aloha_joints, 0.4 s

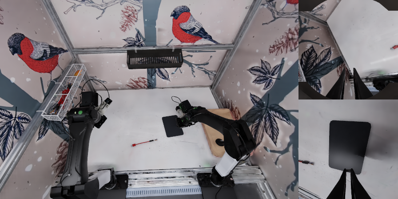R joints 23 101 67 -41 -8 10, 329 -136 69, 17 25 -95, 26 -94 -20, 12. L joints 5 71 86 -76 -11 41, 267 358 291, 45 23 -86, -44 -78 -44, 19. Camera -101 73 891, 64 0 -77, -2 -100 -1
[0.083, 1.233, 1.496, -1.326, -0.188, 0.711, 0.20, 0.403, 1.762, 1.167, -0.712, -0.139, 0.169, 0.13]

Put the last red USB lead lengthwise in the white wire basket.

[-0.075, 1.160, 1.296, -1.239, -0.069, 0.685, 0.21, 0.354, 1.532, 1.009, -0.591, -0.309, -0.224, 0.00]
